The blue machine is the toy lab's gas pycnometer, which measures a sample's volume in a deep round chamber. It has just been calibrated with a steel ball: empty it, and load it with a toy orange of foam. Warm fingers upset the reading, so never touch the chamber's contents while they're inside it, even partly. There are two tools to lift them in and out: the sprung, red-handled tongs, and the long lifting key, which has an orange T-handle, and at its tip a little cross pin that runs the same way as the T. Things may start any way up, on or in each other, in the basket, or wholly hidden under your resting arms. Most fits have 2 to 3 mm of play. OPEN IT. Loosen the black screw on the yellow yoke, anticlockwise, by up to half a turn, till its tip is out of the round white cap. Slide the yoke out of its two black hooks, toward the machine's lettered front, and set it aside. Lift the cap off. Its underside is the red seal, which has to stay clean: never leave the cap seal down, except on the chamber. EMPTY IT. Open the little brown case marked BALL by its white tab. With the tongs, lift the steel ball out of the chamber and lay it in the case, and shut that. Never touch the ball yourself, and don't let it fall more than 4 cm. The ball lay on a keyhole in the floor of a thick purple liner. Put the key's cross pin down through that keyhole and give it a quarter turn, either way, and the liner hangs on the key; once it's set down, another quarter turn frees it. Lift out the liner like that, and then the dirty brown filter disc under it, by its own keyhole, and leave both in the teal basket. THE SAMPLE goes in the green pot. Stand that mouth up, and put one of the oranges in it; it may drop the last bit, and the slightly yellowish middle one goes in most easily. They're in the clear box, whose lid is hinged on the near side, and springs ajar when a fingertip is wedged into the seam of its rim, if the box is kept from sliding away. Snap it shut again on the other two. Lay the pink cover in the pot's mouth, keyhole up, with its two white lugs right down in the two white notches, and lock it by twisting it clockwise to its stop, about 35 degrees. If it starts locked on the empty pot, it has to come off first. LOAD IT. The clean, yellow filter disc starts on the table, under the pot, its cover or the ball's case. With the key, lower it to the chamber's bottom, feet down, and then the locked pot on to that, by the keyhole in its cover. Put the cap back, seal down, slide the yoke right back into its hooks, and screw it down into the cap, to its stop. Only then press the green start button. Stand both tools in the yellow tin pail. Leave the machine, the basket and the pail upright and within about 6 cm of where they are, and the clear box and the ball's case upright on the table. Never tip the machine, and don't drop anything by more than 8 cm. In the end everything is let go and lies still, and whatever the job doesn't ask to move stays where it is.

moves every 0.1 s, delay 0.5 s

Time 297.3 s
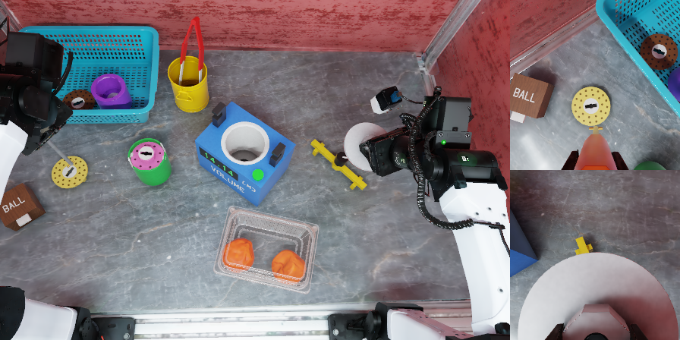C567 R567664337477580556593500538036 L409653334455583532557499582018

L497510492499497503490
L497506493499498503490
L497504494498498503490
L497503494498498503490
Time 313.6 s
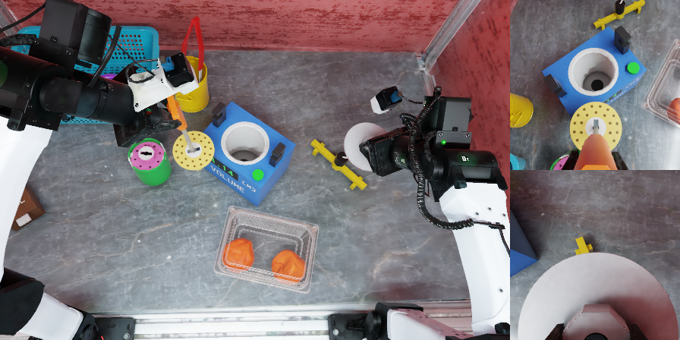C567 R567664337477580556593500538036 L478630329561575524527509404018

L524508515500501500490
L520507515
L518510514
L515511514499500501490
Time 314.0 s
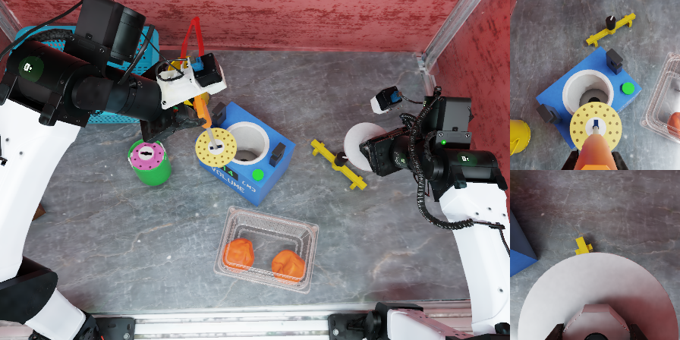C567 R567664337477580556593500538036 L489630330565573521520511403018

L515510515
L513512511
L511513509
L509515507498499502490
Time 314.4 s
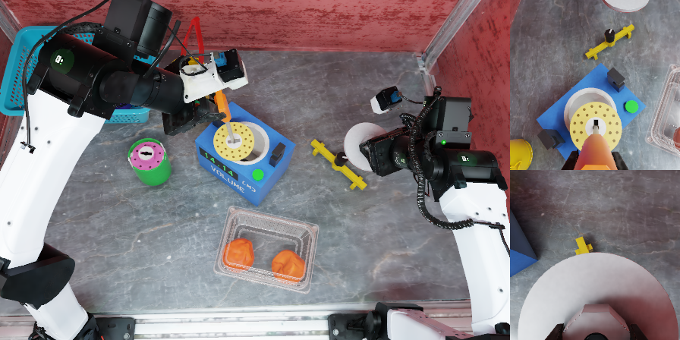C567 R567664337477580556593500538036 L494631333566572521518512402018

L508515508498499502490
L508515508498499502490
L508517508498499503490
L508518507498499503490
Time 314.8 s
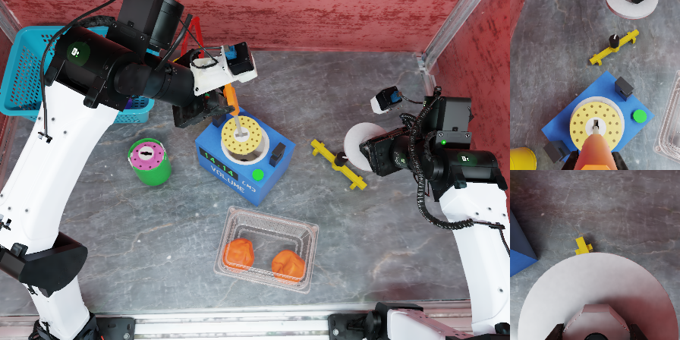C567 R567664337477580556593500538036 L497631337567571521517512402018

L506515506498499503490
L505514506498499503490
L504514506498499503490
L504513505498499503490
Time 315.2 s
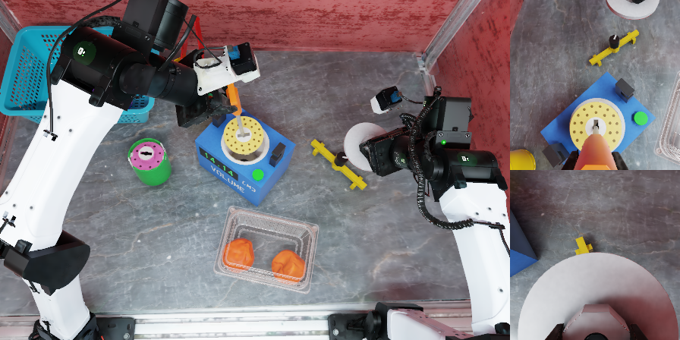C567 R567664337477580556593500538036 L498632337567572520517512402018

L503511505498499502490
L503511504499499502490
L503510504
L502508503
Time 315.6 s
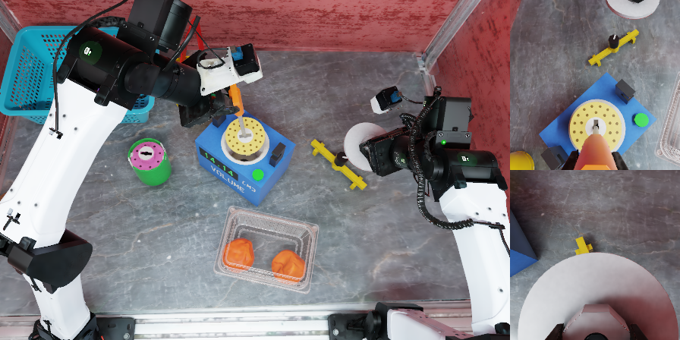C567 R567664337477580556593500538036 L499633338567572520517511402018

L501507502
L500506502
L500504501
L500502500
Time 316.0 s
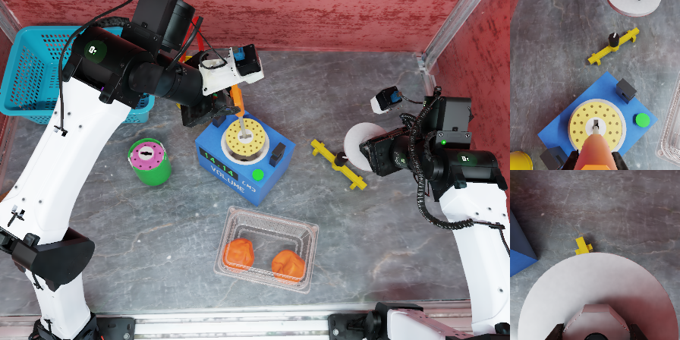C567 R567664337477580556593500538036 L499635339566572520517511402018

hold
hold
L500498499
L500498499
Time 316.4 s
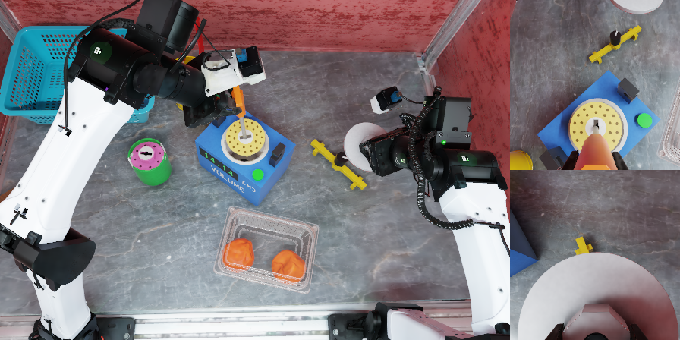C567 R567664337477580556593500538036 L500636339565573520518511402018

L500498499
L500498499
L500498499
L499498499
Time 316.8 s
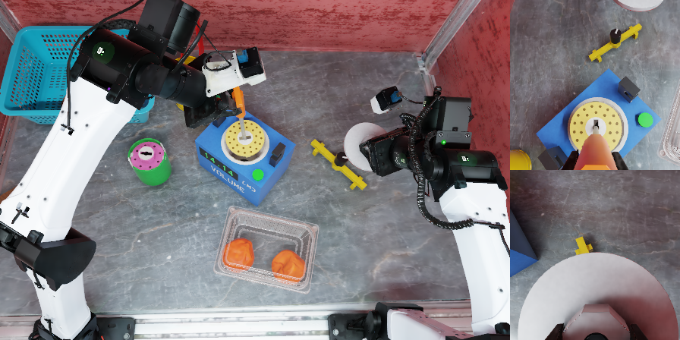C567 R567664337477580556593500538036 L500637339565574520518510402018

L499498499
L500498499
L500499500
L500501500501499499490
L501504500
L500505499
L500500499503500498490
L499496499504500498490
L499496499504500498490
L499498499503500498490
L499500499503500499490
L499502499
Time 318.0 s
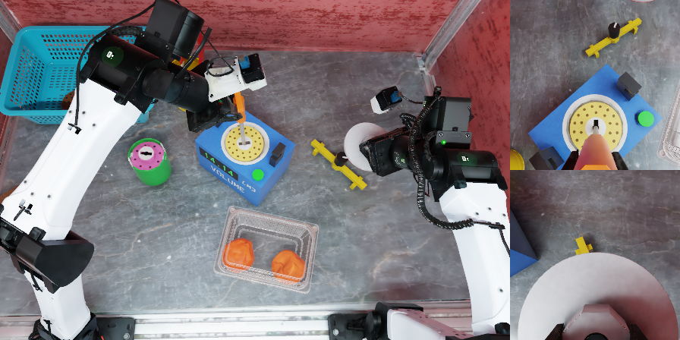C567 R567664337477580556593500538036 L500642340564575518518508402018

L498502498502500499490
L499505499501500500490
L500507500500500501490
L502510502498500502490
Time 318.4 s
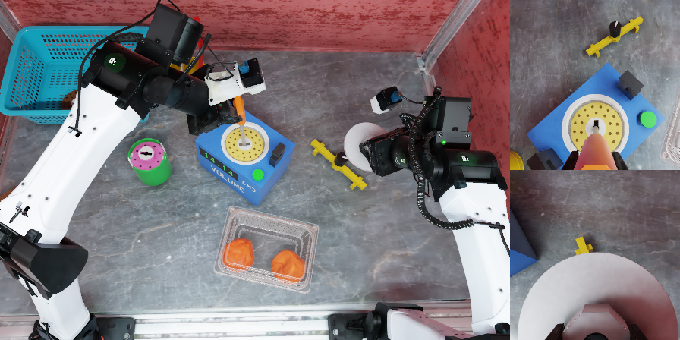C567 R567664337477580556593500538036 L500645340564574518518509402018

L503515503497500503490
L504521505496500504490
L505526507495500505490
L506528508494499506490
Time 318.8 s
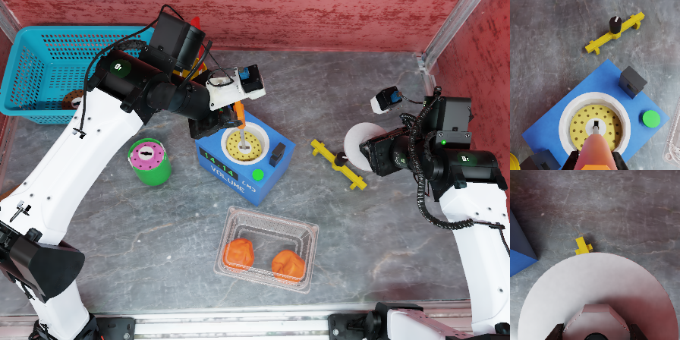C567 R567664337477580556593500538036 L500648340564575518518508402018

L506526507494499505490
L505522507496500504490
L504519507497500504490
L504516507
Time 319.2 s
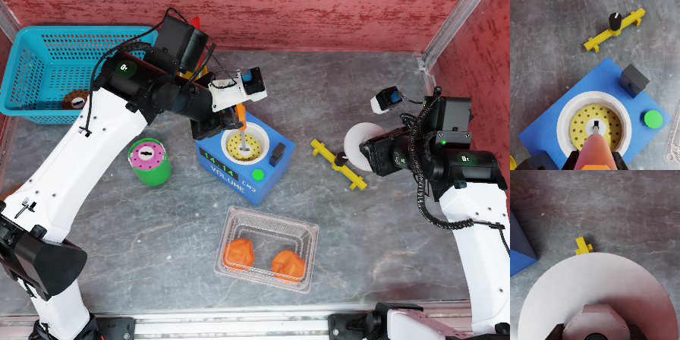C567 R567664337477580556593500538036 L501652341562576516518507402018

L504515506500500501490
L502513504
L501514502
L499511499
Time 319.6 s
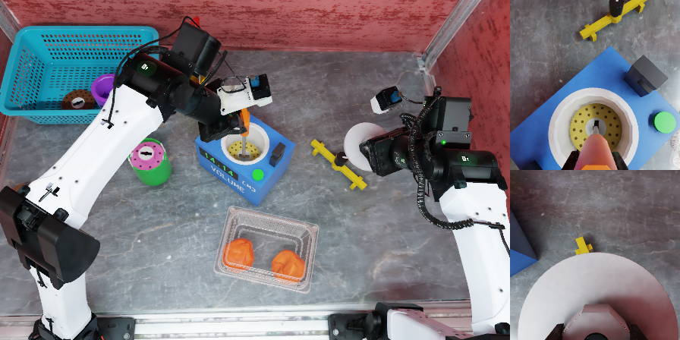C567 R567664337477580556593500538036 L503660343559580513518502402018

L498505498
L499498499
L499491499
L498489499
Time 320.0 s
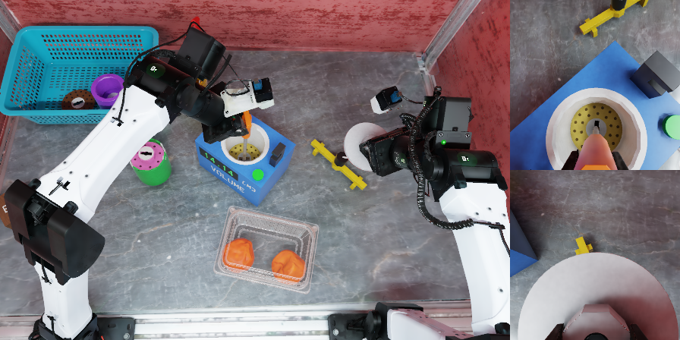C567 R567664337477580556593500538036 L503665343558581511518501402018

L498491498502500499490
L498493498501500500490
L498497498
L499499499499500501490
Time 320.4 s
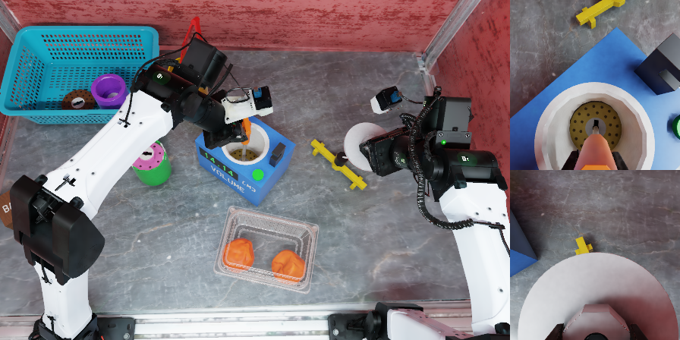C567 R567664337477580556593500538036 L503670344558581511518500402018

L499502499
L499504499
L499507500498500502490
L499508500498500502490
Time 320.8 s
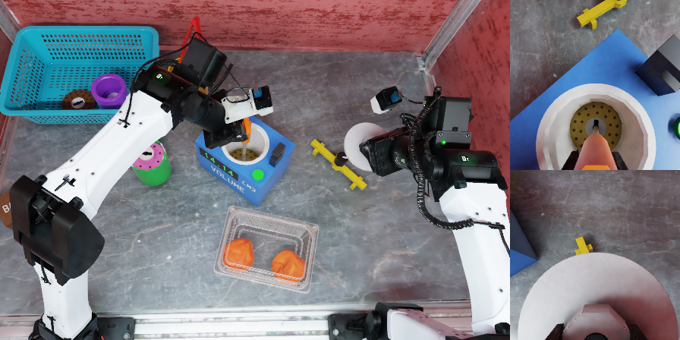C567 R567664337477580556593500538036 L504670344558581511518501402018

L499508500497500502490
L499508500498500502490
L499508500498500502490
L499507500
L499507500
L499507499
L499505499
L499503499
L499503499
L499503499
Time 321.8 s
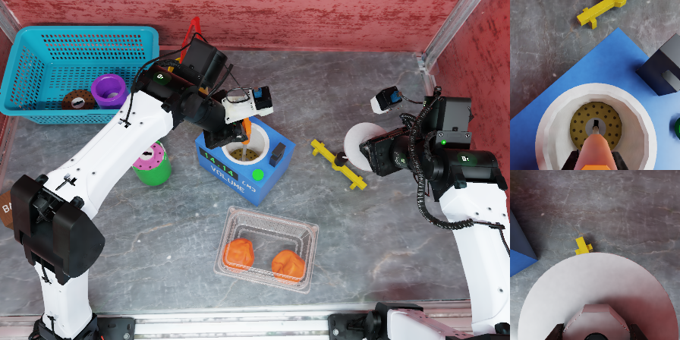C567 R567664337477580556593500538036 L504671344557581510518500402018

L499503499
L499503499
L499503499
L499503499
L499503499
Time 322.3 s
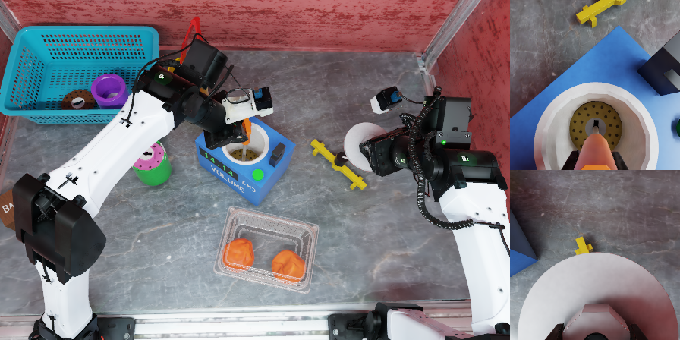C567 R567664337477580556593500538036 L504671344557581510518500402018

L499503499
L499503499
L500502501499496500490
L500501504499493500490
L500501505499487500490
L500500506500483499490
L499500505501479499490
L499500505501476499490
L498501504501475499490
L497501504501474499490
L496502504501474499490
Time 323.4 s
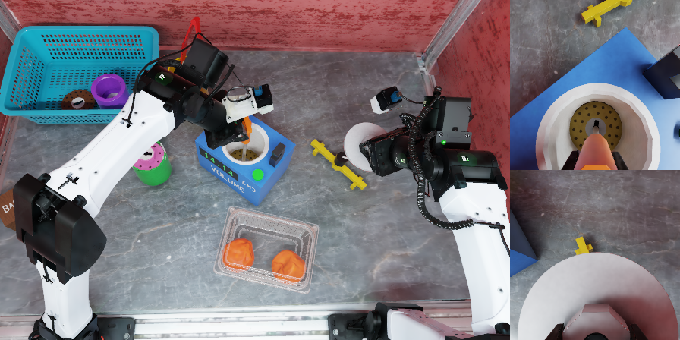C567 R567664337477580556593500538036 L504671345556582513526498403018

L495502503500473499490
L494502503500473499490
L494502503501473499490
L493502503501473499490
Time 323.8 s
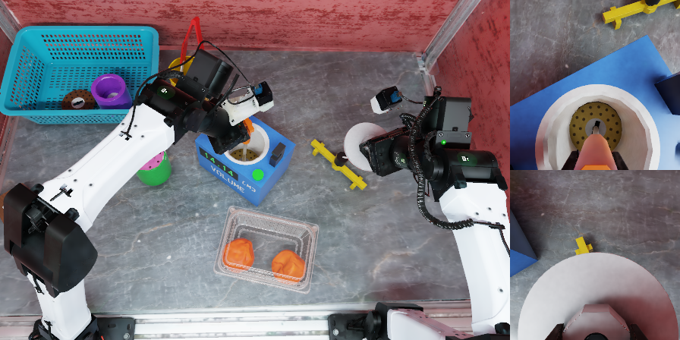C567 R567664337477580556593500538036 L504671344551582527548499412018

L493503503501473499490
L492502503500473499490
L491503503500473499490
L491503503500473499490
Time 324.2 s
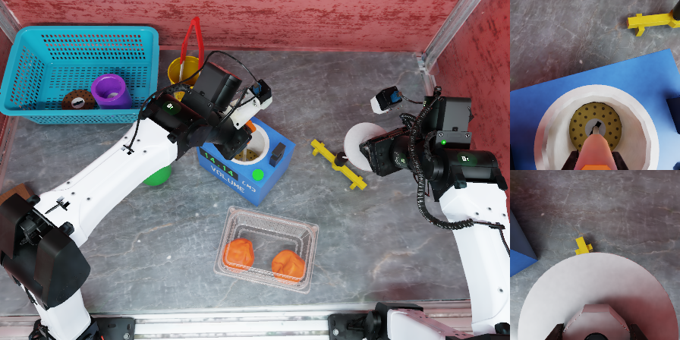C567 R567664337477580556593500538036 L504671344544582537564499424018

L491503502500473499490
L491503502500472499490
L491503502500472500490
L490504501499473500490
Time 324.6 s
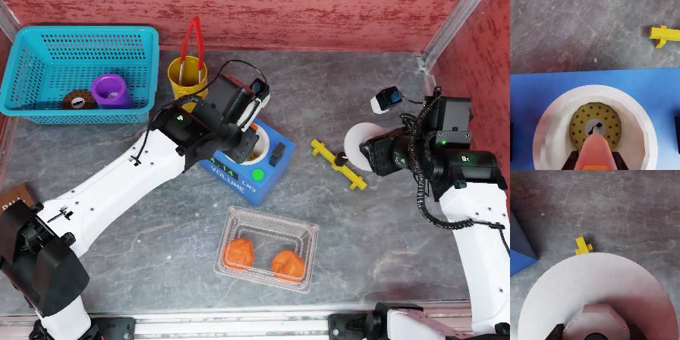C567 R567664337477580556593500538036 L504671343534581547582500442018

L490504500499473500490
L489504500498473500490
L489505499498473501490
L489505498498474501490
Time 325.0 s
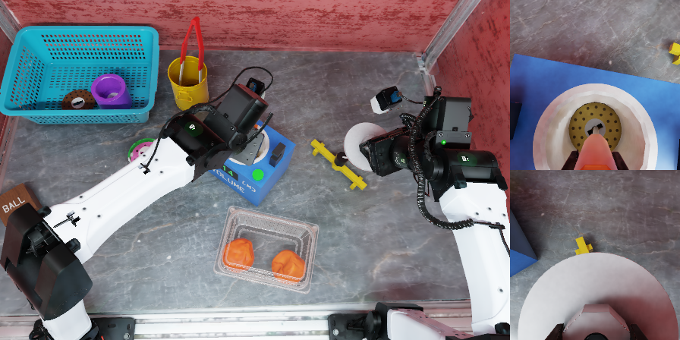C567 R567664337477580556593500538036 L504671343524581554592499460018

L490505497498475501490
L492504498498478501490
L494503499499481501490
L495503499499487501490
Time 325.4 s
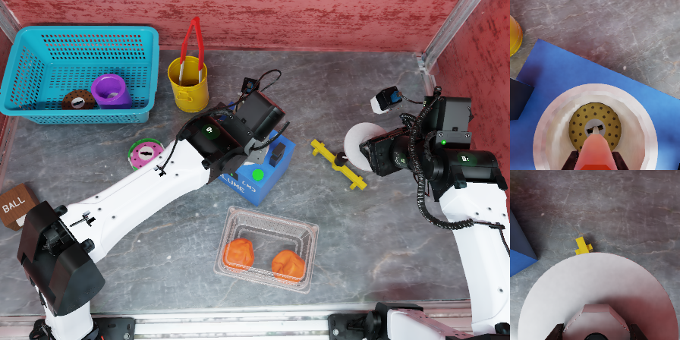C567 R567664337477580556593500538036 L505671343511581558599499483018

L497502500500491500490
L497502500500494500490
L497502501500496500490
L497502501
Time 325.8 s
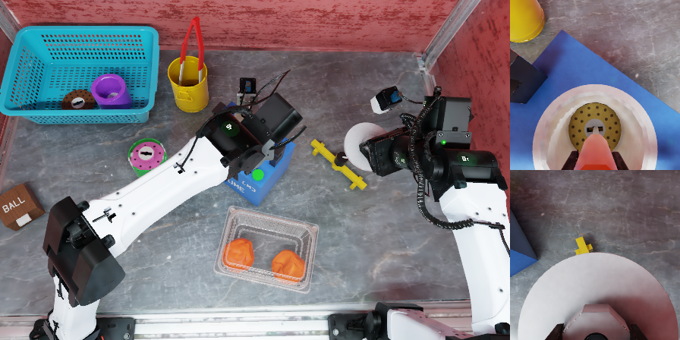C567 R567664337477580556593500538036 L505671343498581559600499504018

L497502501
L498502501
L498502501
L498502501
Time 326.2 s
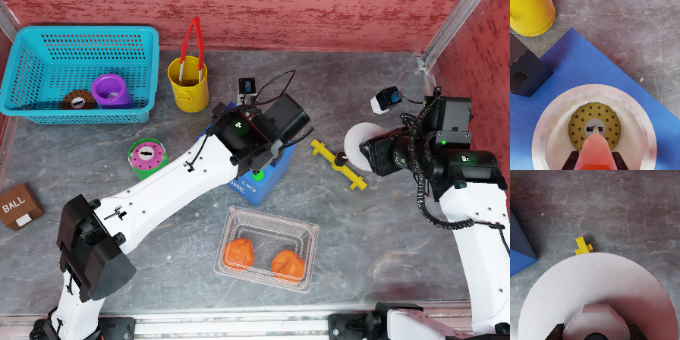C567 R567664337477580556593500538036 L505671343495581559600499509018

L498502501
L498502501
L498502501
L499502501
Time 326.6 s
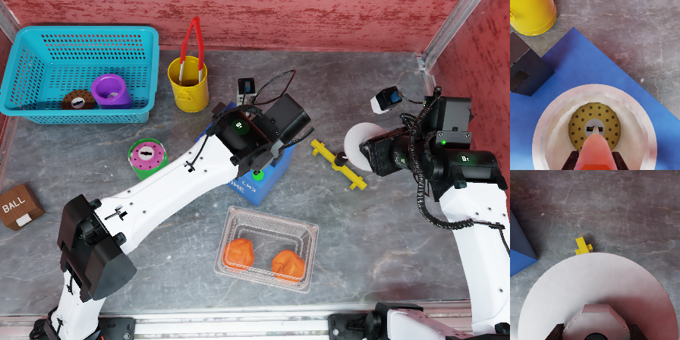C567 R567664337477580556593500538036 L505671343495581559600499510018

L499502501
L499501501
L499502501
hold
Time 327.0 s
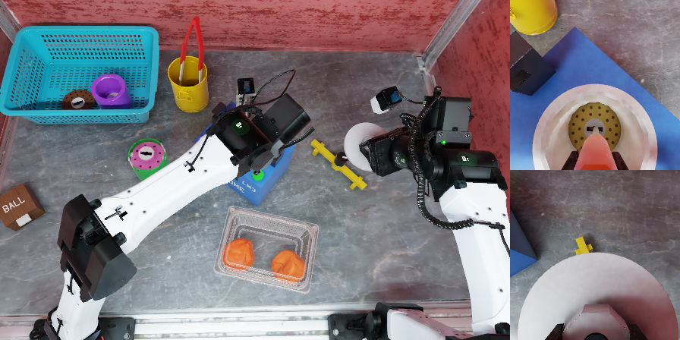C567 R567664337477580556593500538036 L505671343495581559599499510018

hold
L499501502
L498501503499501501490
L499501503499502501490
L500501502499503501490
L500501502
L500501502
L499500502
L499499502
L499497501500502500490
L498495501
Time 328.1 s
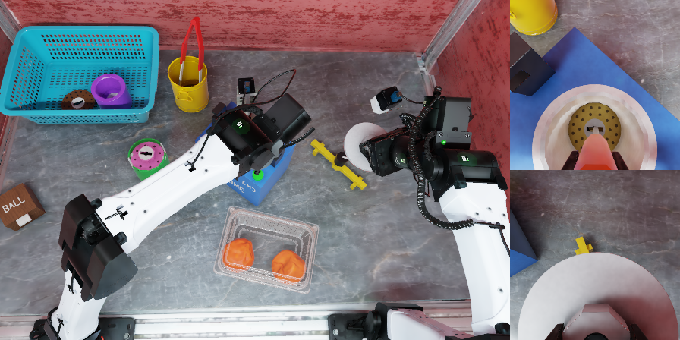C567 R567664337477580556593500538036 L505671343495581558599499510018

L498493501501501499490
L498491500
L497488500501500498490
L497486500502500497490
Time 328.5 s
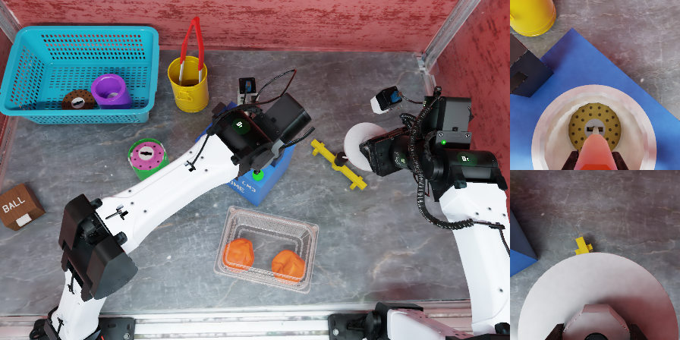C567 R567664337477580556593500538036 L505671343495581558600500509018

L496482499502500496490
L496479499503500496490
L496478498503500496490
L496476499503500495490
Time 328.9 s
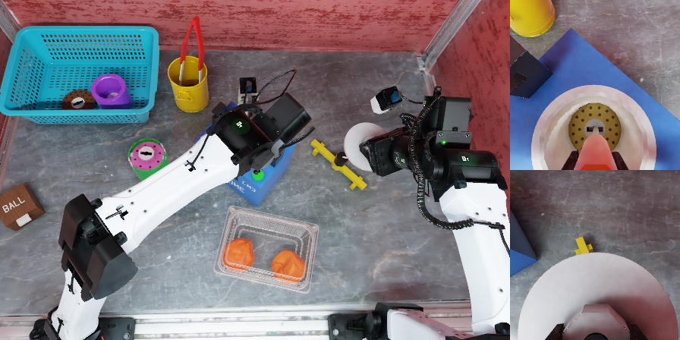C567 R567664337477580556593500538036 L505671343496581558600500508018

L496476499503500495490
L496476499503500495490
L496476498504500495490
L496476498504500496490
L497477498503500496490
L500479499504500496490
L501484500503500497490
L502490501502500498490
L503495501
L503498502
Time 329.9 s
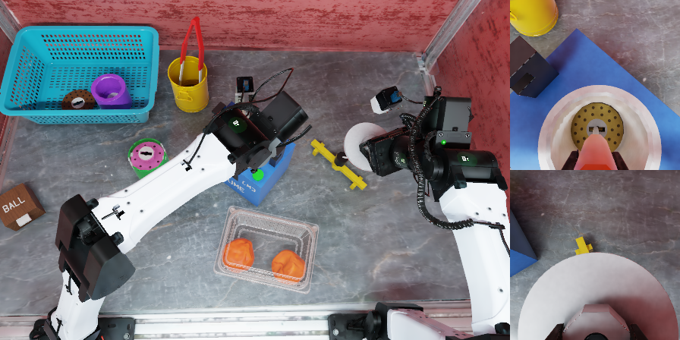C567 R567664337477580556593500538036 L504668343496581558600499508018

L503499502
L502500501
L502501501
L501502501
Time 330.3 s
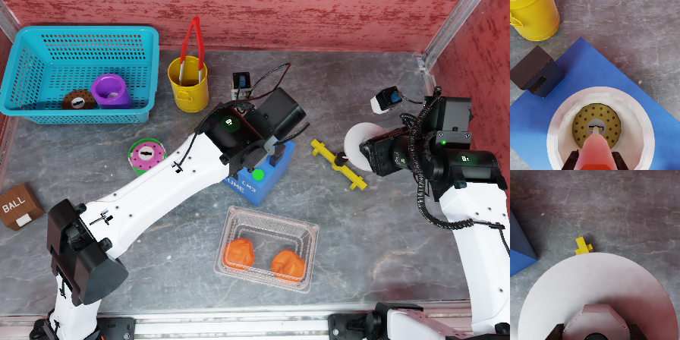C567 R567664337477580556593500538036 L503665342498580560600497508018

L501502501
L501502501
L501502501
L501502501
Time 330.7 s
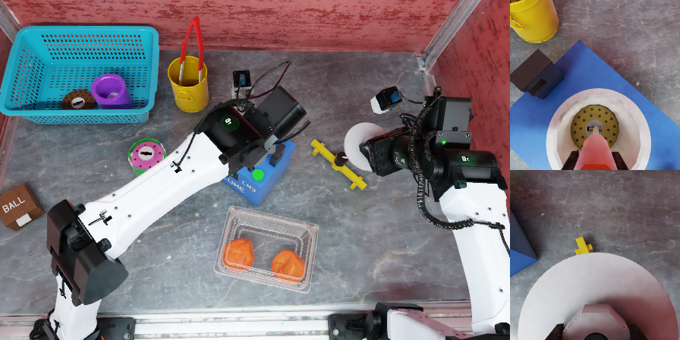C567 R567664337477580556593500538036 L503665343498580560600496508018

L501502501
L500502501
L500503501
L500503501
L500503500
L500497499501503500490
L499490498502506501490
L497476495503511500490
L494462490504514500490
L491449487505516498490
L490441485506517496490
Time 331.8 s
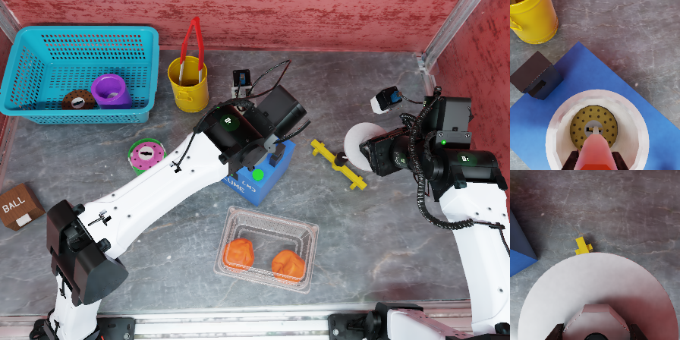C567 R567664337477580556593500538036 L504664343499579561600496507018

L486443484505516497490
L483447483503515499490
L472453483500511500490
L462456483497508501490
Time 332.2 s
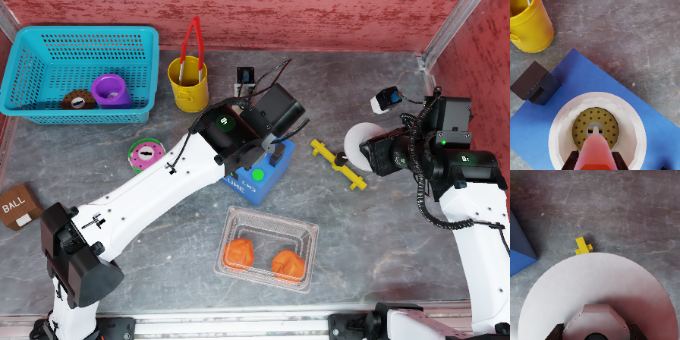C567 R567664337477580556593500538036 L503658342503578563600498498018

L454464484496505501490
L453470485496504501490
L460480485497504501490
L462486485496504500490
